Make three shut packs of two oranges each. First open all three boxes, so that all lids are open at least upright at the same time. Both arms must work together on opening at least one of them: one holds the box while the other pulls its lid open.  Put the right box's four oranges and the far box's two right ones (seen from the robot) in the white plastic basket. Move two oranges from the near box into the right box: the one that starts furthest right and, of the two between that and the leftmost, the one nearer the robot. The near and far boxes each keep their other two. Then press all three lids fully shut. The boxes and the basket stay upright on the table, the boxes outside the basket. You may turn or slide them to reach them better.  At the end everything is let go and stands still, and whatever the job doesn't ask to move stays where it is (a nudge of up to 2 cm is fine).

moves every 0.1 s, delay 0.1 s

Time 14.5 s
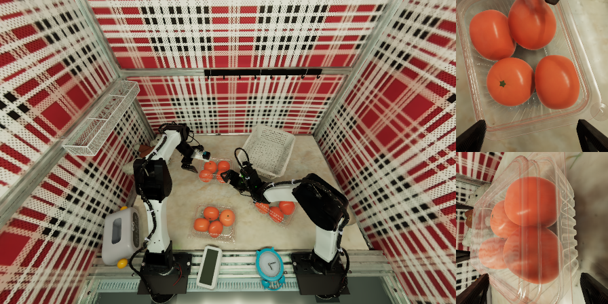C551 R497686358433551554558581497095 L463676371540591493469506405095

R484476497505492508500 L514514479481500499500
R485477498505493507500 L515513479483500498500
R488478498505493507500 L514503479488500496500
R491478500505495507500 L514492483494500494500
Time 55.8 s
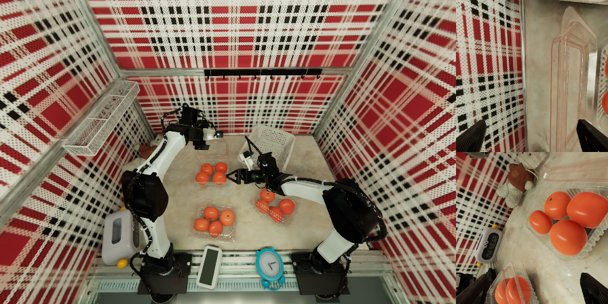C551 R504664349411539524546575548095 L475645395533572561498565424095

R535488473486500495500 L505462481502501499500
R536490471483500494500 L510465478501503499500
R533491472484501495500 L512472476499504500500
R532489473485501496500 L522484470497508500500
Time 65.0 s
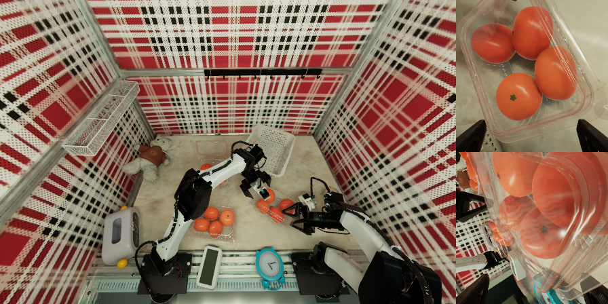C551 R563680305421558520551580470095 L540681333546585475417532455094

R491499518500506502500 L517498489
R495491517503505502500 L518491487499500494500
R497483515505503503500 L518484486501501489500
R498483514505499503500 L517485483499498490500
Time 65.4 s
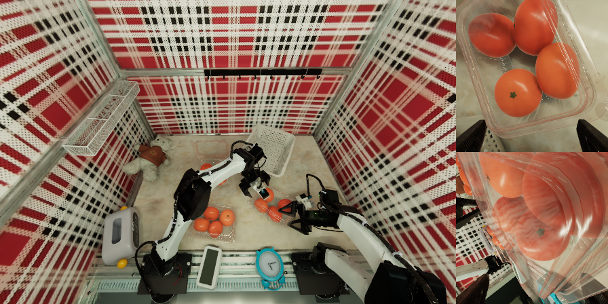C551 R561681306423561519552577463095 L538681335545587479417532454094

R498484515506495504500 L516487482498495492500
R499485517507490504500 L516490484496490494500
R499486518510486504500 L514495484495487497500
R499486518510483504500 L514496483494484498500
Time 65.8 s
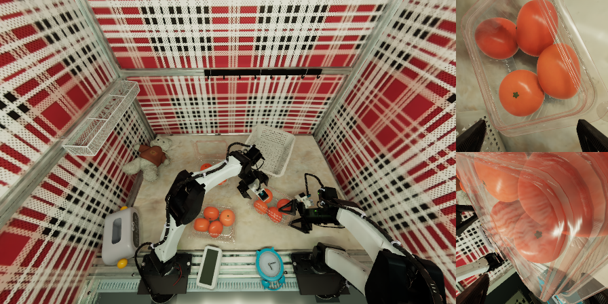C551 R561680306422561512553576462095 L536679332547586483421533448094

R499486517511481504500 L515496483494482498500
R498486517511480505500 L516495484494481497500
R496486516511479506500 L517494486495480496500
R494486513509480507500 L519493489496480495500
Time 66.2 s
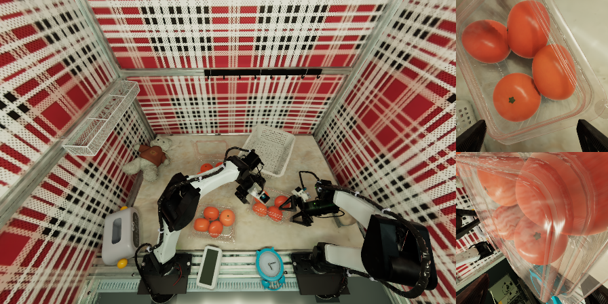C551 R563680310422562499560575474095 L533680328544589486429525434094

R492487509507480508500 L521492493497480495500
R491487505505483508500 L523490498499482493500
R490487501502486508500 L524490503501484492500
R489489497500491508500 L525491508502488491500
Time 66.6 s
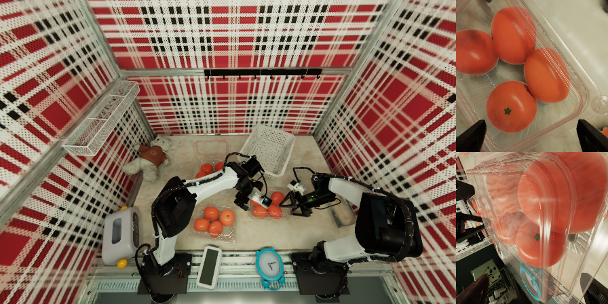C551 R563680314423563488564577492095 L530682322540591487440515421094

R489491495498495507500 L527492513503492491500
R489496494497498507500 L528492515496494495500
R489501494496499507500 L528491516490495499500
R489501494495500507500 L528492516487495501500
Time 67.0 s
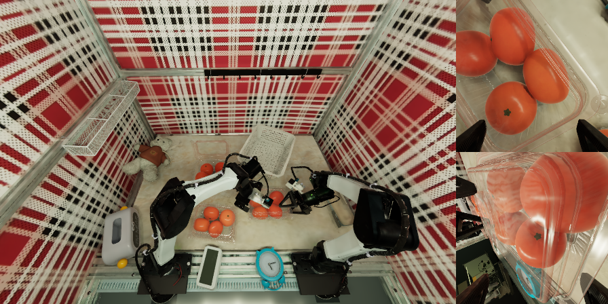C551 R563680315424563485564577498095 L530680321538592487444511418095

R489499494495500507500 L525499513487495500500
R488495493495501508500 L523506510487495500500
R488495492495501508500 L522509510488496500500
R488495492495501508500 L521513509489496500500
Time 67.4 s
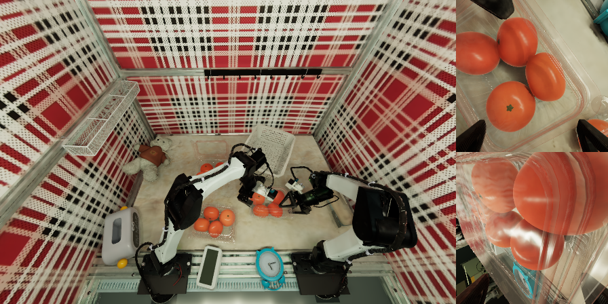C551 R564682315424564485565576499095 L532675323532592477445499417095

R487494492495501508500 L520517509491496499500
R488494492495501508500 L519518508493495498500
R489494492495501508500 L518518507494495498500
R490494492495501508500 L516512507495495497500
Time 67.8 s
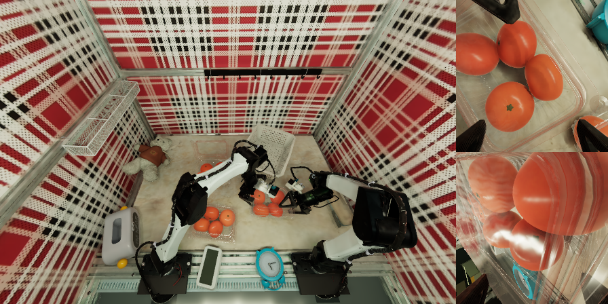C551 R564682315424564485564576499095 L533674324530591472445493417095

R492494492495501508500 L515505508496495497500
R495494492495501508500 L511505508496495497500
R498493491494501508500 L507506508496495497500
R508493491494502507500 L496509508496496498500
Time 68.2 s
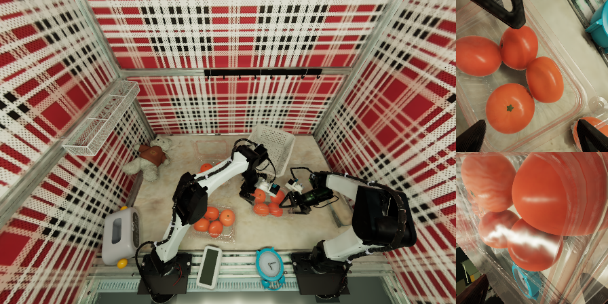C551 R564682315424563484563577500095 L534672324532590471445492417095

R516493490494502506500 L486509509497497499500
R524494490495502504500 L480504508504497496500
R529495491497500502500 L477493507513498491500
R523488491497498501500 L486483497519496489500
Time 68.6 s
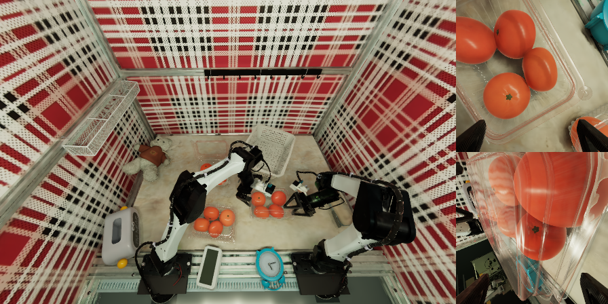C551 R569681314419558486559581496095 L528676324533589469448489415095

R515481489497496500500 L498480495524493488500
R506480487501498502500 L506486495525489490500
R503482486506502504500 L509493493524486492500
R502485485511506506500 L511496496523484492500
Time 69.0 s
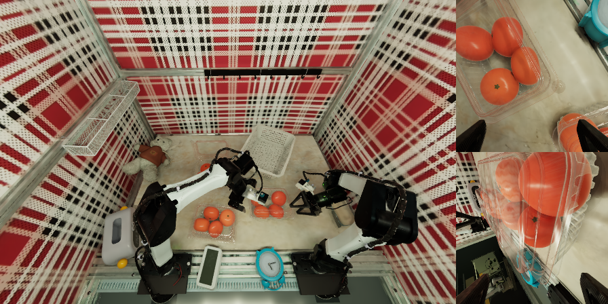C551 R573677313418556488557582498095 L523670316543589486451510413095

R500486485513508508500 L511494500523482492500
R499487487515509510500 L523495503524480491500
R498487489516509510500 L534498504524480490500
R498487490516508510500 L542502506523479490500
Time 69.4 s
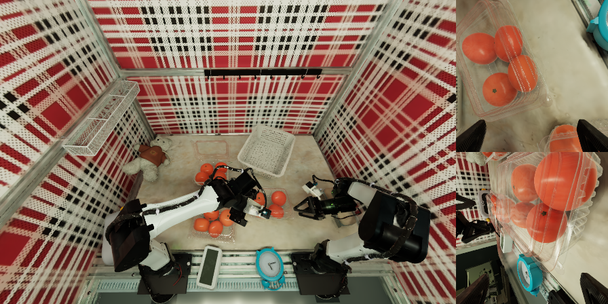C551 R574674309414552504552585506095 L526670308548587508460529413095

R497488491515507509500 L540503510521479491500
R497489493513506508500 L534500515518480491500
R497490493510504507500 L528505519515482493500
R497490494508503506500 L522510519513484495500
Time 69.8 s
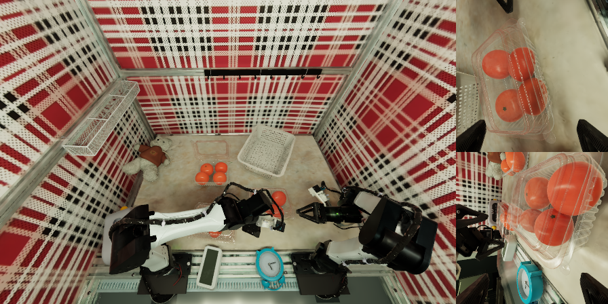C551 R575672308412543518546587516095 L537670304552581527472547416095

R497491494506503505500 L518512518511487496500
R497492494504503505500 L516511516509489496500
R497493494502502504500 L514509514508490496500
R497493495501502504500 L514508513508491496500
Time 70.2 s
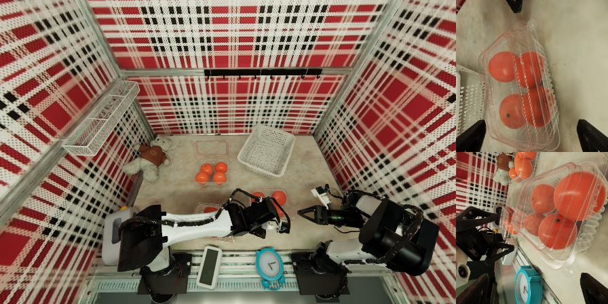C551 R575671307411539524544587522095 L541673305552577537479553418095

R497493494501502504500 L513509511507492497500
R497494494500502505500 L513510511507492497500
R497494494500502505500 L512510511506492498500
R497494495499502504500 L509508511506493498500
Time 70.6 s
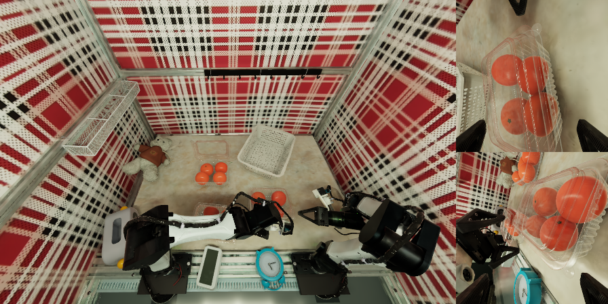C551 R575670307411536527543587525095 L544675305553574541483557420095

R497495495498501504500 L507506511505494498500
R497495495497501503500 L505503511504494498500
R497496495496501503500 L505504510503494498500
R497496496496501503500 L504505509503495499500
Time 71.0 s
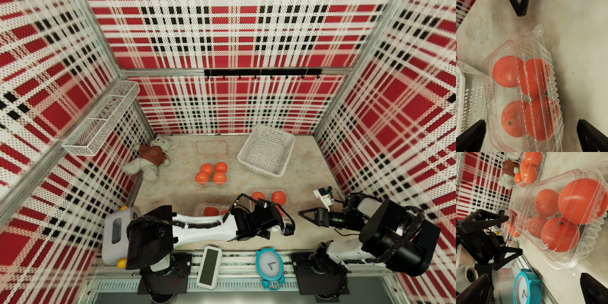C551 R575670306411535528542587526095 L545675306553573543484559420095

R498497497497500502500 L504505509503495499500
R499498498 L503504508503496499500
L502502506502497499500
L502499503
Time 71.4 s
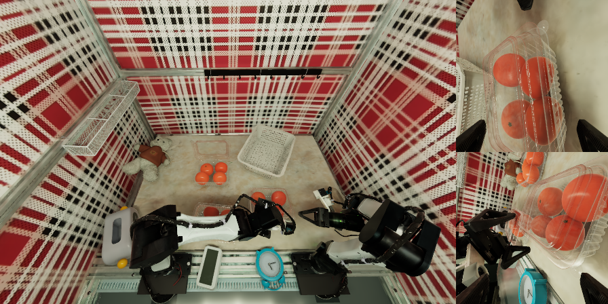C551 R574669306410533528540589524095 L545677307551572547487560421095

hold
hold
hold
hold
